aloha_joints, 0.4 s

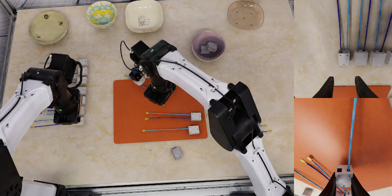R joints 42 139 121 -80 -1 -14, 327 -6 34, -9 -7 -99, 83 -56 -4, 24. L joints -7 91 60 -61 0 -100, 258 269 72, -1 -1 -100, 100 3 -1, 33. Camera 6 12 853, 37 4 -93, 1 -100 -4
[-0.128, 1.585, 1.045, -1.071, 0.003, -1.748, 0.35, 0.739, 2.427, 2.103, -1.388, -0.019, -0.252, 0.25]

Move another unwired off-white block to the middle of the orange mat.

[-0.128, 1.585, 1.045, -1.071, 0.003, -1.748, 0.34, 0.740, 2.382, 1.996, -1.228, -0.004, -0.210, 0.00]
